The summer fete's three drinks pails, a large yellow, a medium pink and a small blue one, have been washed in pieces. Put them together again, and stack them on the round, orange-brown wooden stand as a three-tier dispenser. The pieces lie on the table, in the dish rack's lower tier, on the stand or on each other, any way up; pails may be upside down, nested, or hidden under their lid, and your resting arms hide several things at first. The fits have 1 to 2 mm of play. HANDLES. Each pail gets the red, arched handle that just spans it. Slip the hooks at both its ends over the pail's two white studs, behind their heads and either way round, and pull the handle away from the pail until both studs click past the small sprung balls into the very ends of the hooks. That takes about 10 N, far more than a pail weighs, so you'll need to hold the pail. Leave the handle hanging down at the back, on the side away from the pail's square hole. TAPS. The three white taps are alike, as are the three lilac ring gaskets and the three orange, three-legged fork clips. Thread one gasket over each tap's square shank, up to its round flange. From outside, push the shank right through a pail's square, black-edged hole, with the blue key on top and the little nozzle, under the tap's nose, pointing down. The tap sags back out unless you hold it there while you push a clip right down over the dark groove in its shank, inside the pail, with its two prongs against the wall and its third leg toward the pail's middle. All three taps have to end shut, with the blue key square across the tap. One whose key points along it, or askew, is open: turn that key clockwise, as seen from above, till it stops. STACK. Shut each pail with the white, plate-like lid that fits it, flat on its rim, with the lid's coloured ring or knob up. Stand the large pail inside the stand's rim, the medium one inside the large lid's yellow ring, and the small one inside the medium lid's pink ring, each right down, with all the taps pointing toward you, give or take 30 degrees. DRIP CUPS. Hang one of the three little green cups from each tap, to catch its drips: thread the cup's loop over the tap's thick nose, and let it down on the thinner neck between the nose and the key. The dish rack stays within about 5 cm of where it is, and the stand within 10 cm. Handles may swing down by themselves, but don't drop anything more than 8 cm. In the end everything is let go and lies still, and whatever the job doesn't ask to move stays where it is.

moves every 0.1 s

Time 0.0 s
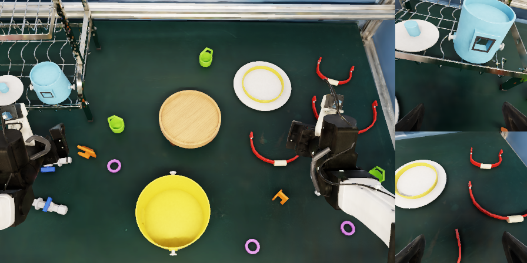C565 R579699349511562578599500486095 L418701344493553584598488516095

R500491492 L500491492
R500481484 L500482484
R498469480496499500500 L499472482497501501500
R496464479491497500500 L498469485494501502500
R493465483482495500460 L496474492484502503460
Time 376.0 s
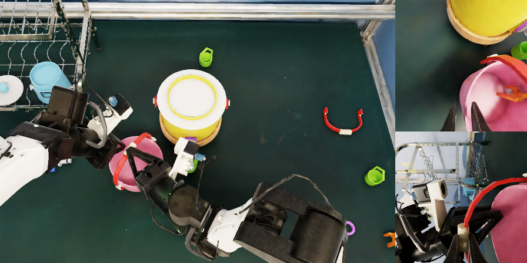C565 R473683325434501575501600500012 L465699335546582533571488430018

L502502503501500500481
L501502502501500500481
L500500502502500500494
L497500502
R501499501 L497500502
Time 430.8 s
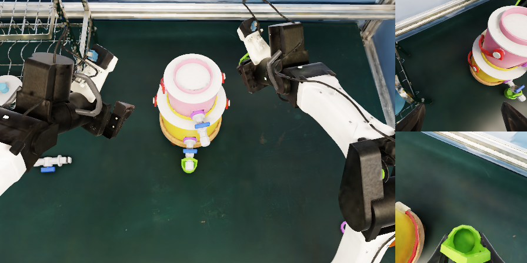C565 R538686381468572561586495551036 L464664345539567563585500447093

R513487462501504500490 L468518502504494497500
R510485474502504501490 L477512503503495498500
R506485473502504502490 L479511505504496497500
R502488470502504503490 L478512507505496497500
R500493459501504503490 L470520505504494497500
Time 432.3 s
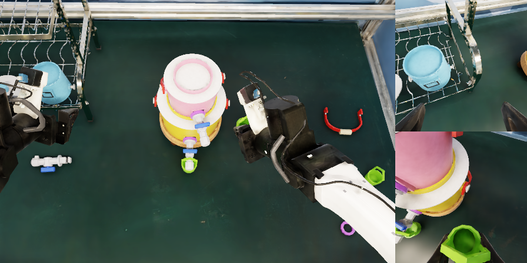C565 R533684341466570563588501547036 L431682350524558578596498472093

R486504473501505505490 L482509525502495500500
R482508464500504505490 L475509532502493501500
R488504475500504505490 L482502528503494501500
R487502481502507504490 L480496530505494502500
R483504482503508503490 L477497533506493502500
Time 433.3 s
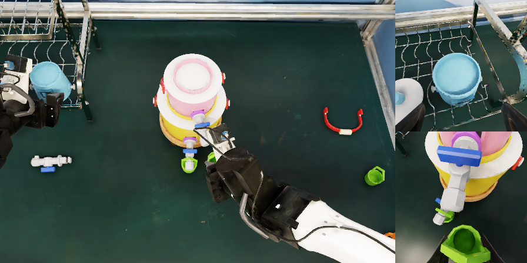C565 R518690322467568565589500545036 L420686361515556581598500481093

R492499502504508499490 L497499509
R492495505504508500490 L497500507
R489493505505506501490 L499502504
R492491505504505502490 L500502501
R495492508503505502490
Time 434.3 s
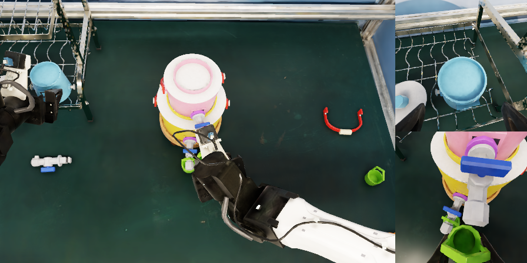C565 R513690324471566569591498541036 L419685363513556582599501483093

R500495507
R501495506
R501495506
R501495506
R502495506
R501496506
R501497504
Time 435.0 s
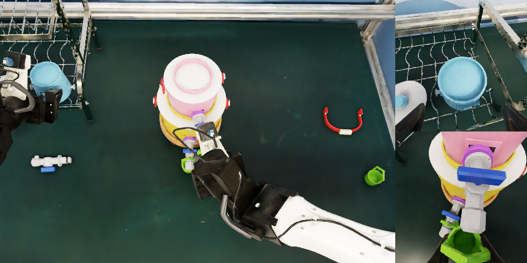C565 R513689325472565571592498539036 L419685363513556582599501483093

R501499502
hold
hold
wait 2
R500497501500499499490 L502504507
R501494503501499499490 L503508513
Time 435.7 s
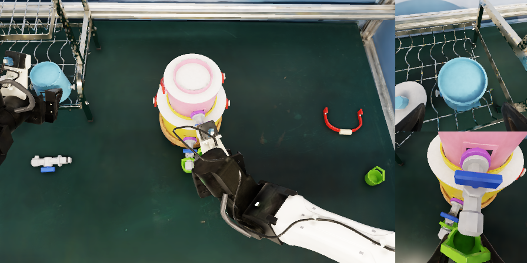C565 R513688326472564571592497538036 L419686364513556582599501483093

R500493506 L503511519
R500495507 L504511518501500500500
R499497505 L503508515
R498501506499498497490 L502505513
R497502507499497497490 L501503512
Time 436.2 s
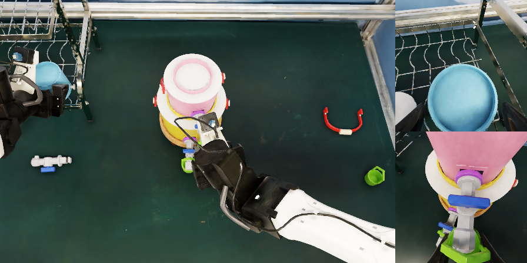C565 R513686330473563573593497537036 L420691370514556581598500482093

R497503507498497497490 L501502511
R497503505498497498490 L501502507
R496503503498496499490 L501503506
R495505503498496499490 L501504506
R495505504498496499490 L501505508
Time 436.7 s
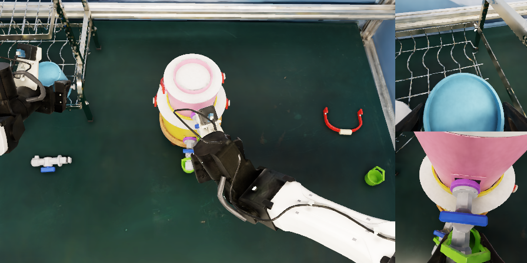C565 R513686333474563573593496536036 L421692373514555582598501482093

R494504504499496499490 L501504506
R494501502500496500490 L501502504
R495500500500497500490
R495500499499497500490
R496500498499497500490
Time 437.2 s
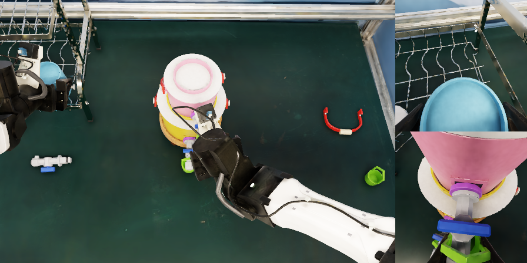C565 R512687334474564573593496537036 L421693375514555582598501482093

R496501498499497500490
R497502498
R498502498
R499502499
hold
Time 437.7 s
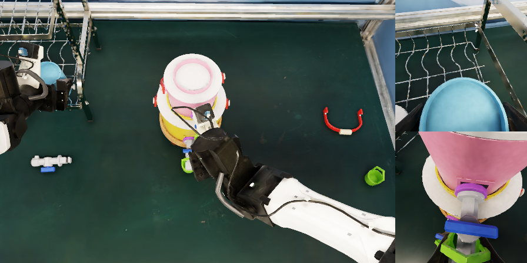C565 R511687334472564572592496539036 L421693375514555582599501483093

hold
hold
hold
R500502500 L500500499500500500469
R500504500499501501490 L500501499500500500469
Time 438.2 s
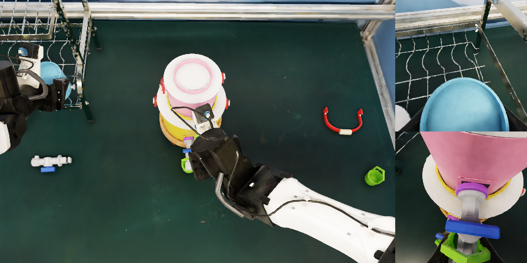C565 R511687334472564571592496539036 L421693375513555582599501483077

R500506500498501501490 L500501499500500499485
R500507500498501501490 L500501499500500500488
R500505500 L500500499500500500488
R500503500 L500501499500500500488
R500501500499502502514 L500496498504500500490
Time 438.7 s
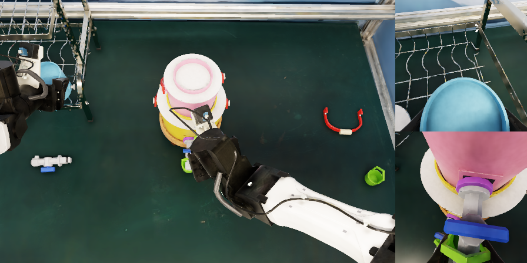C565 R511689334472566570592496540036 L421693375513555582599501483076

R500501500499502502511 L500491496509500500490
R502496494499502502508 L500486495514500500490
R504490488 L500482493517501500490
R507482480 L500479493519501500490
R511476475 L501476493520501500490
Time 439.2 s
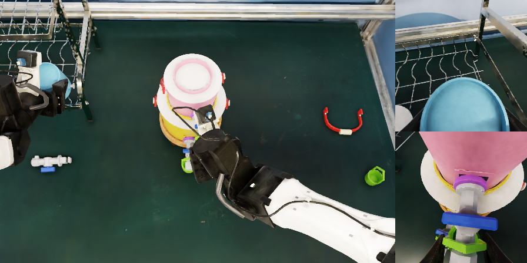C565 R512686332472565570592499538046 L421691373513541590599505484076

R509481478 L502477496516501500490
R509493485 L501475497515501500490
R509504490498501496500 L501474499516502500490
R508506492499501496500 L501477499513502500490
R506504493 L501482499510502500490
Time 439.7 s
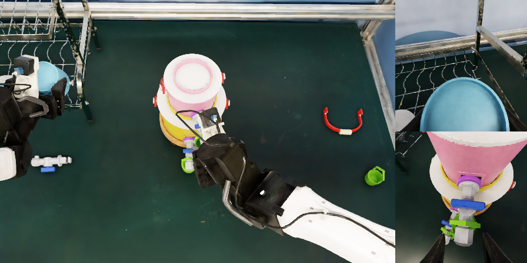C565 R513682328471565570592499538046 L421686372513528595598508485076

R505502494 L500481496509501500490
R504501496 L500481492510501500490
R503500498 L500481490510501500490
L499479493509501500490
L499475495510501500490
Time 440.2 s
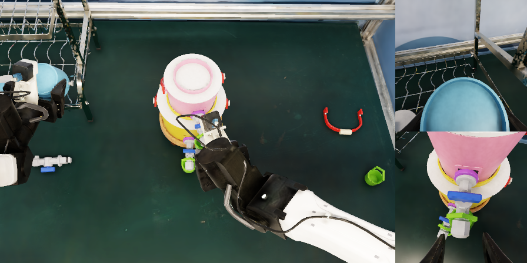C565 R514683327473566571593497538046 L422685370513523597598509485076

L499473494510501500490
L499474493510501500490
L499473492510501500490
L498473493510500500490
L498475493509500500490
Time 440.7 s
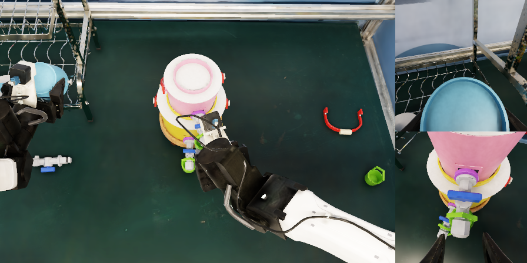C565 R514683327473566571593497538046 L422682369513517598598510485076

L498477495508500500490
L497480496507500500490
L497482497506500500490
L497484496505500500490
L497485496504500500490
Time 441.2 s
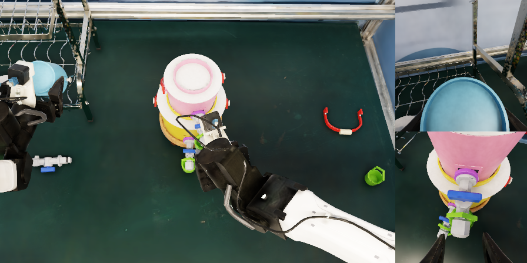C565 R514683327473566571593497538046 L422680368513514598598510485076

L498486496504500500490
L498487498504501500490
L500492499
L500498499
hold
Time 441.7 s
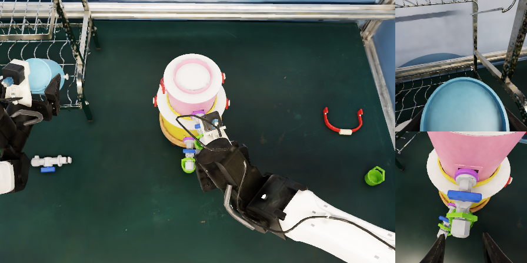C565 R514683327473566571593497538046 L422676368514510599598511485076

hold
hold
hold
hold
R498491491503498504481 L500499486
R497482482506496508481 L500498472
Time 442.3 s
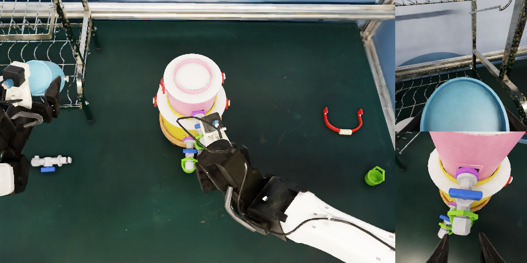C565 R514682325471565571592498539033 L422677365514511598598510485076

R496473473510493513490 L500497461
R494467471513492517500 L500495460
R495476482510495513500 L501496474
R493478483510494514500 L501499474
R493478482510494515500 L501501471
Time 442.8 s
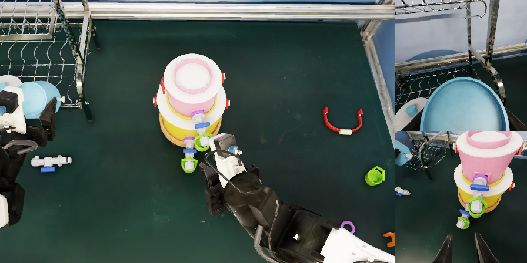C565 R514673314454549574587509549028 L422676350514510599598510485076

R492478476512492518500 L504502470499502498490
R490473477513491521500 L508499475499503496490
R487473481513491522500 L520499485496507491490
R485474484513491523500 L529503488492510485490
R482472485514490523500 L537507492488513481490
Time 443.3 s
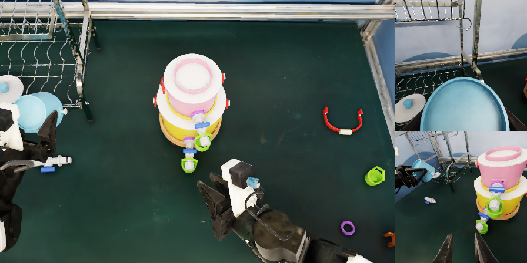C565 R511668304436526572577521560028 L427671342520506598598503480076

R481470485514489524500 L542510494485515479490
R484468485514490523500 L542511494483515478490
R488469486513491520500 L542507495482514477490
R492475491509494514500 L542501494483514477490
R495480495507496509500 L541497494483514478490
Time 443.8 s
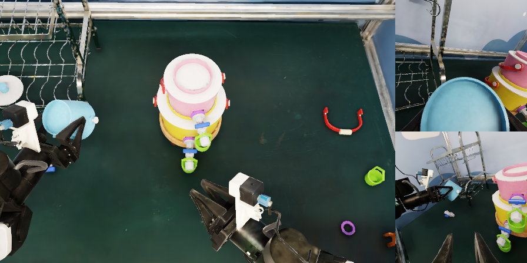C565 R508661300427502568565530570028 L443671339540511591589473464076

R496486498504498505500 L540497491482514479490
R496494498503498502500 L540497490481514479490
R496498499 L541497488480514480490
R496500499 L540497487479513480490
R497501499 L539496485478513481490
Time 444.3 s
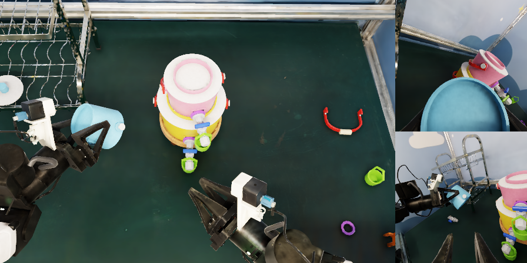C565 R507659299426498567563531571028 L458668334559514580571444457076

L538495484478513482490
L538494484477513483490
L538494483477513483490
L538494483476512483490
L537494482476512484490
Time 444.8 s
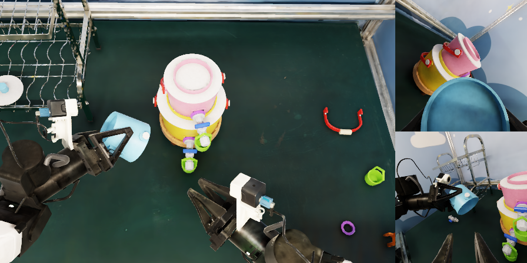C565 R506659299425497566563530572028 L473665327574515565548420464076

L537492484476511484490
L537491485476511484490
L539492487476511484490
L538495490476510485490
L529497495482507489490
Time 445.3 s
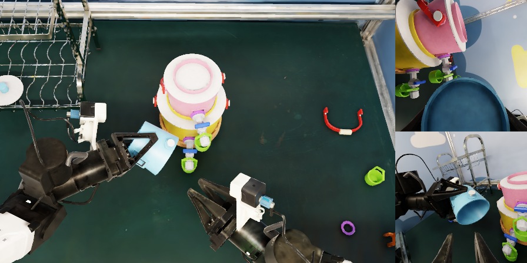C565 R506659299425497566563530572028 L487663321586515550526405483076

L525493497486506490490
L523491498489505491490
L524490497490506491490
L522492497491505492490
L517493499494504494490
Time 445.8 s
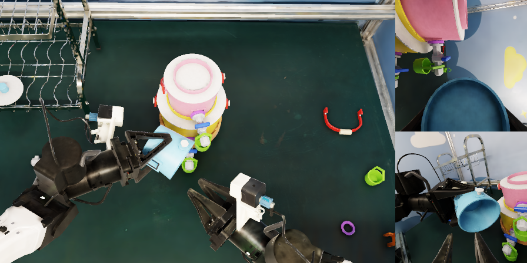C565 R506659299425497566563530572028 L493663319589512543516401495076

L515493500495503496490
L514493501496503496490
L515493500496503496490
L515496500495504496490
L515496499495504497490
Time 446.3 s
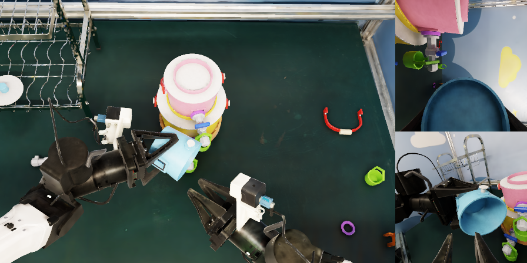C565 R506659299425497566563530572028 L497662318591510540510401502076

L513495500497503497490
L511495501499502498490
L509497502
L507498503
L507498503
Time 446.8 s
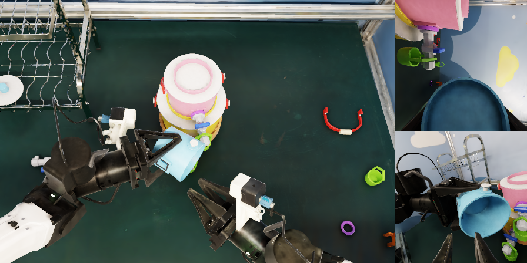C565 R506659299425497566563530572028 L498661318592509538508400504076

L507498502
L505498502
L503499501
hold
hold
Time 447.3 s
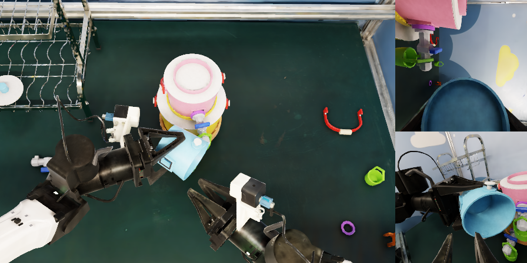C565 R506659299425497566563530572028 L500661318592509537508400504076

hold
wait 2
R494500505499499499500
R489499509499498499500
R485496510499497499500
R488486508501497502500
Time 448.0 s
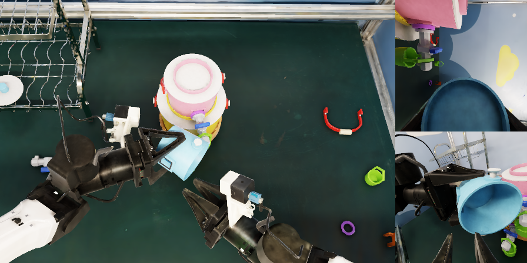C565 R504664300424504565564528572028 L500661318592509537508400504076

R489480507502497505500
R490482507502498505500
R490483508502499504500
R492481506502499505500
R493478507503500506500
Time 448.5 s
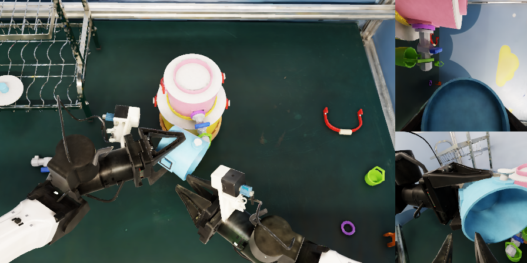C565 R501663302423505563562528573028 L500661318592509537508400504076

R493479508503500506500
R491481509503500506500
R493480508503500506500
R495479505503500506500
R496479503503500506500
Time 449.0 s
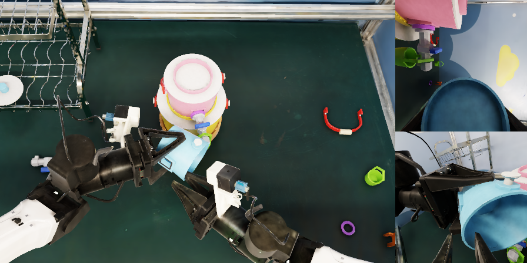C565 R499663304423505564562528573028 L500661318592509537508400503076

R497480503503500506500
R497480503503500506500
R497481503503500506472
R498484503502500505472
R497489500502498504490
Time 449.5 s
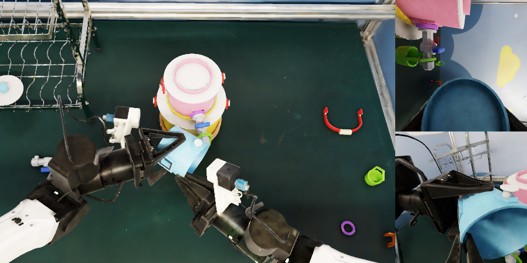C565 R499662305424504565563525573008 L500662318592510537509401505076

R498487499500499506492 L500497501
R497487499499499506493 L500496501
R497487499499499506493 L500496500
R498487500499499506493 L500496500
R498488499499499506493 L500497500
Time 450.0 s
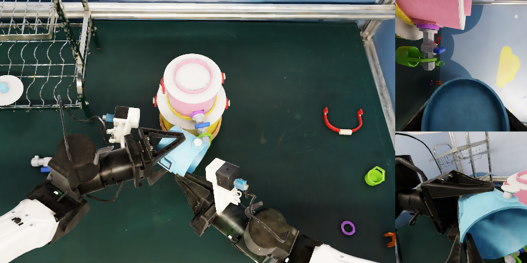C565 R499662305424504565563525573007 L500662318592510537509401506076

R499488499500499506493 L500497500
R499488499500499506493 L500497500
R499488499500499506493 L500497500
R499489499500499506493 L500497500
R499489499500499506493 L500497500
R499489499500499506493 L500497500
R499489499500499506493 L500497500
R499489499500499505493 L500497500
R499489499500499505493 L500497500
R499490499500499505493 L500497500
R499490499500499505493 L500497500
R499490499500499505493 L500498500
R499490499500499505493 L500497500
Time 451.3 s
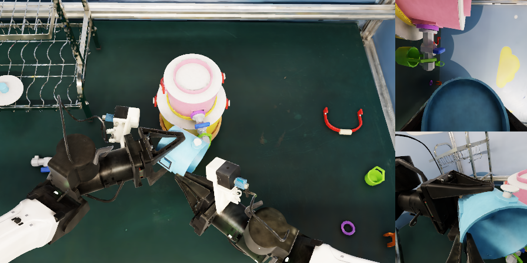C565 R499662305424504564563527573008 L500661319592510537508401506076

R499491499501500504493 L500498500
R499491499501500504493
R499491499501500503493
R500492499501500503492
R500492499501500503492
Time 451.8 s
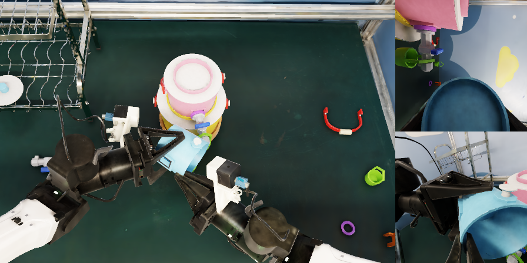C565 R499661306424504565563527573008 L500661319592509538508400505076

R500493499501499503492
R500493499501499503492
R500493499501499503492
R500494499
R500494499
R500494499
R500494499
R500495499
R499495499 L500502499
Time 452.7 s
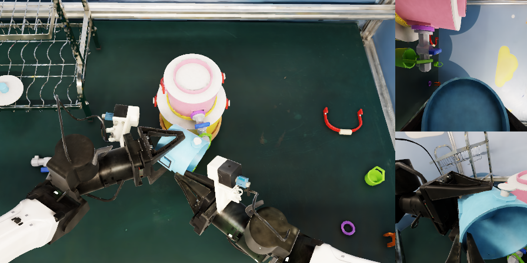C565 R499661305424503564563528573008 L500660319592508537507400504076

R499495499 L500502499
R500495499 L500502499
R499495499 L500502499
R499495499 L500502499
R500495499 L500503499
R500495499 L500503499
R500495499 L500503499
R500495499 L500503499
R500495499502500501520 L500503499
R500496499502500501520 L500503499
R499500500504500497515 L500506499496500502490
R503532506504505483500 L499521500488500504490
R502543507503506477500 L499531502483499506490
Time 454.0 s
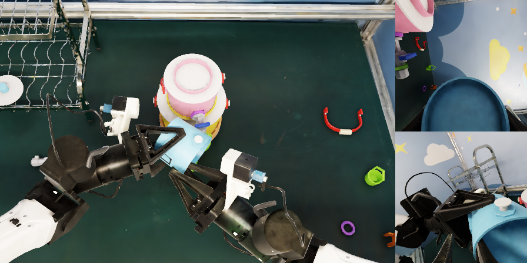C565 R498648304422487561550543575027 L500653318593499536503401489076

R502543507503506477500 L499532502483499506490
R507543502503506477500 L499529501484499506490
R512542496503505478500 L498525501486499505490
R515535492503505481500 L498519500490499504490
R516528491503505484500 L497510501494499502490
